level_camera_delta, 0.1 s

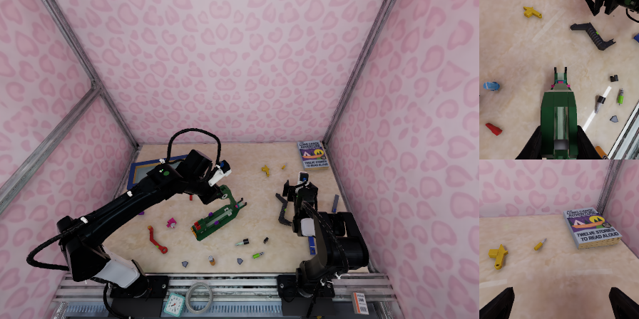R 256 777 501, 17 28 94, 99 -4 -16, 95. L -92 646 384, 47 84 29, 59 -5 -81, 32. Camera 884, -1 77 64, 100 2 0

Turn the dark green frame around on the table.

R500500500 L490504512507472501468
